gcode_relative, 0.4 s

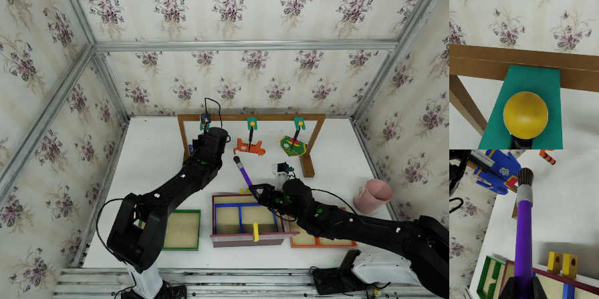R 280 -42 155, 68 62 -39, 13 -63 -77, 15. L 477 105 222, 93 8 -36, 7 -100 -2, 12. Camera -109 95 891, 61 -6 -79, -10 -99 0

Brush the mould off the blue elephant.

T1 G91 G1 X0.6 Y0.2 Z0.2 A0.0 B0.0 C0.0 S0.0
T2 G91 G1 X-0.6 Y-1.7 Z-0.1 A0.2 B-0.1 C3.7 S0.2
